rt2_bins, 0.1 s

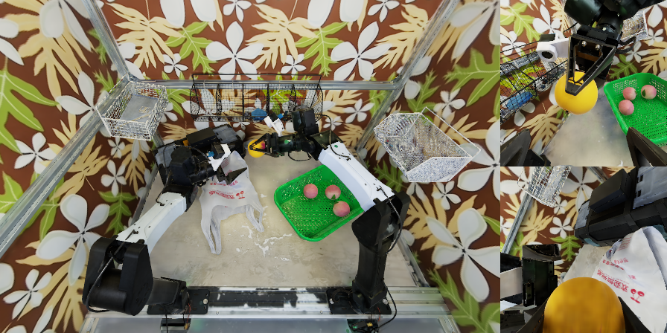R 427 39 319, 15 91 -38, 51 -40 -76, 56. L 388 107 315, 47 -88 -2, -83 -44 -33, 92. Camera -50 65 802, 63 0 -77, 0 -100 0

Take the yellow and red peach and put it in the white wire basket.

0 128 128 128 128 129 128 215 128 128 128 128 128 128 0
